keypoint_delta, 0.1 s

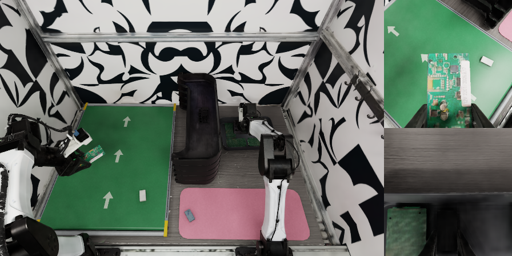R 252 893 689, -3 83 56, 100 1 4, 22. L -369 673 375, 44 82 37, 64 1 -77, 47. Camera 911, 1 79 61, 100 -1 0

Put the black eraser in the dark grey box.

R500500500487500499513500501 L500500500493500509507500492
